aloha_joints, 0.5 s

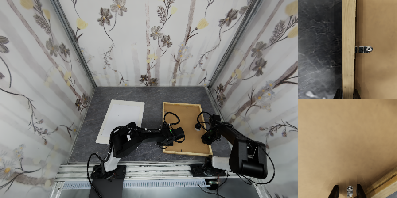R joints -13 75 33 -47 0 -48, 178 -345 23, 3 0 -100, 56 -83 2, 19. L joints -69 114 77 -46 -12 -64, 177 -47 29, 25 -2 -97, -9 -100 0, 13. Camera -137 74 880, 64 -2 -77, -2 -100 1
[-1.196, 1.998, 1.345, -0.805, -0.213, -1.120, 0.14, -0.228, 1.302, 0.576, -0.812, -0.001, -0.835, 0.20]

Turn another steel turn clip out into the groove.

[-1.196, 1.998, 1.345, -0.805, -0.213, -1.120, 0.00, -0.237, 1.339, 0.595, -0.809, -0.001, -0.845, 0.00]
